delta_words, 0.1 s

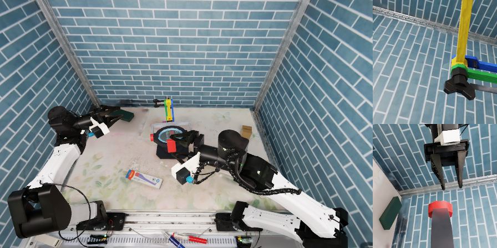R -32 452 294, -92 15 37, -4 -96 27, 71. L -263 474 466, 93 -5 36, 14 97 -22, 34. Camera 861, 1 76 65, 100 -1 0

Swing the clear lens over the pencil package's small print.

R left 3 up 2 away 2 tipleft 1 open 1 L right 0 tipaway 0 open 1
